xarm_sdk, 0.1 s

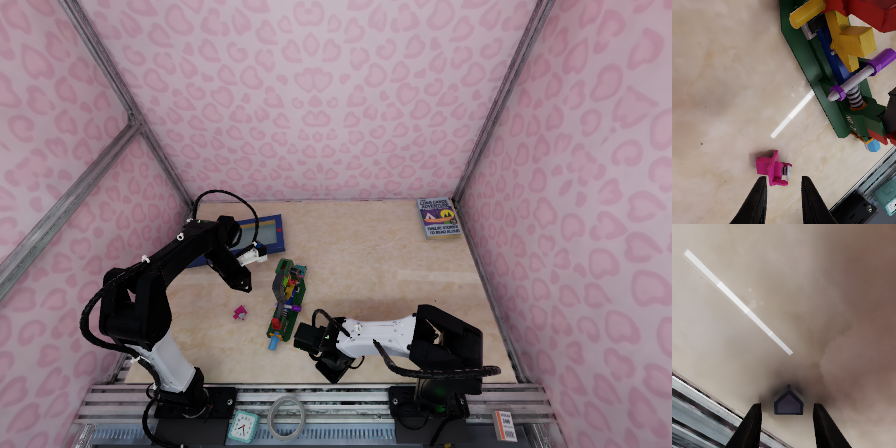R 84 -68 18, -1 0 -100, 75 -66 -1, 37. L 292 212 103, -15 -26 -95, -68 -68 29, 26. Camera -114 -80 884, 64 1 -77, 0 -100 -2
right.set_servo_cartesian([84.4, -68.2, 17.7, -179.6, 0.0, 48.8])
right.set_gripper_position(332)
left.set_servo_cartesian([291.9, 211.7, 102.8, 163.1, -4.4, -43.7])
left.set_gripper_position(230)

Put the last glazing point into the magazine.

right.set_servo_cartesian([86.5, -68.2, 15.6, -179.5, 0.0, 48.0])
right.set_gripper_position(341)
left.set_servo_cartesian([291.9, 211.7, 102.9, 163.0, -4.3, -43.7])
left.set_gripper_position(220)
